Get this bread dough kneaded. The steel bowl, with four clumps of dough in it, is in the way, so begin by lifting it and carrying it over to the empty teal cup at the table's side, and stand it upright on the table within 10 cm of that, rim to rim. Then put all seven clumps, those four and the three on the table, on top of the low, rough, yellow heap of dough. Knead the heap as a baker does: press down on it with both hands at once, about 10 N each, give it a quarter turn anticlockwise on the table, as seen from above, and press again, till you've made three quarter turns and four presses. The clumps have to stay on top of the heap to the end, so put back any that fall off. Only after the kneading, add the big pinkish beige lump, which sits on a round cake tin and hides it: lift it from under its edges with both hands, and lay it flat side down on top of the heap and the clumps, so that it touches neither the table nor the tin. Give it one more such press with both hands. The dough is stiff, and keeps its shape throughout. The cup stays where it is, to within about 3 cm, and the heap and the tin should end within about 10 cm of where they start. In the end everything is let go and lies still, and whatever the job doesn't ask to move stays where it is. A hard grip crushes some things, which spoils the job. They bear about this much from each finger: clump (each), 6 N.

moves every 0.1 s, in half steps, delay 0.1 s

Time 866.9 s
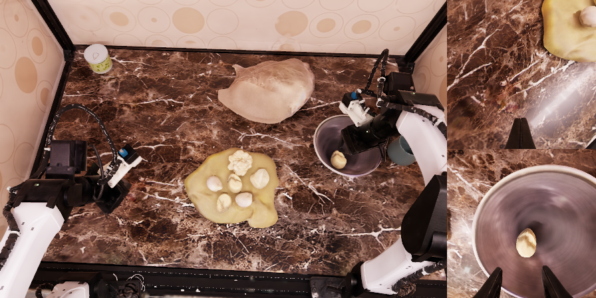C565 R582692340482597514594513531045 L441689313535586536571500430002

R496536494493496517500
R490534497493494515500
R486536499495494514500
R484540501495496514500
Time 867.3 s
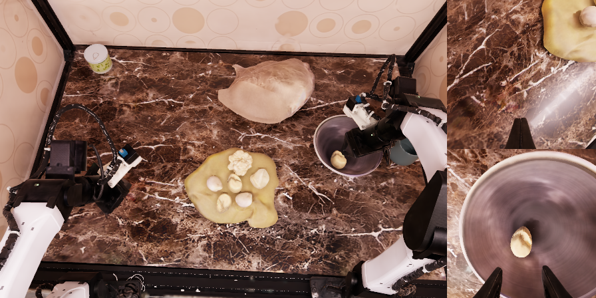C565 R584694340480597513594515531045 L441689313535586536571500430002

R484540499493496515500
R486534503493496513500
R486528501495496512500
R486522501495498512500
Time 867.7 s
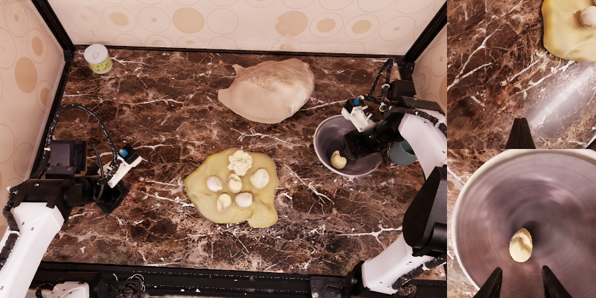C565 R584697340479597512593516532045 L441689313535586536571500430002

R484520499495498512500
R484518499495498512500
R484518499495498512500
R488518497495498510500
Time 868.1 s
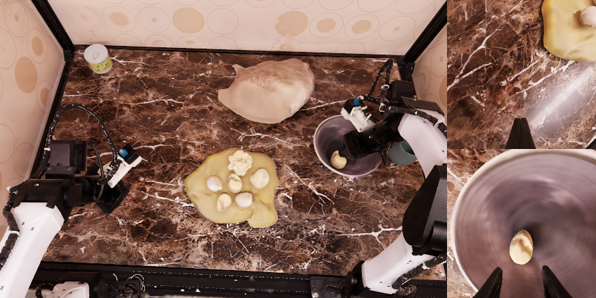C565 R584698340478597512593517532045 L441689313535586536571500430002

R492512499496498506500
R496504498
hold
hold
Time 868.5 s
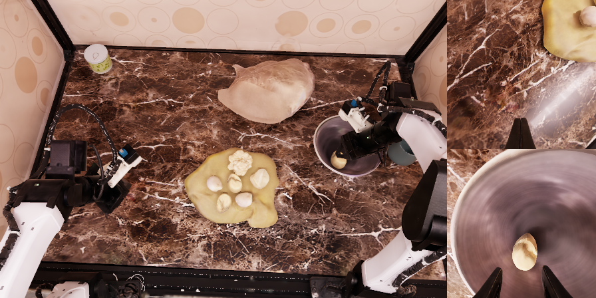C565 R582700340474596511592521532045 L441689313535586536571500430002

hold
hold
R500510498500508500500
R500520496500518500500
R498530498500520500500
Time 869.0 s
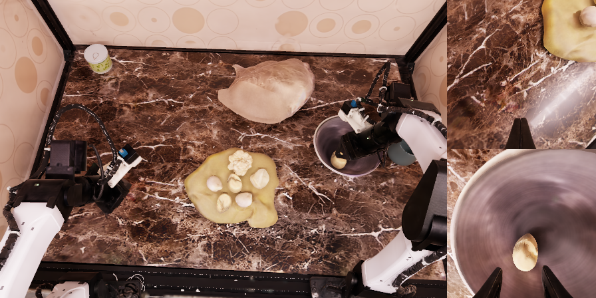C565 R582701339474596511592522532045 L441689313535586536571500430002

R500528506502520500500
R501524514506514498500
R501524516506510498500
R499524514504506498500
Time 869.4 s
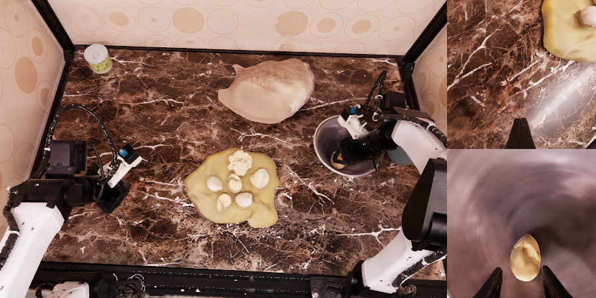C565 R582706338474596512594523525045 L441689313535586536571500430002

R501520512
R501518510
R499518508
R499518508
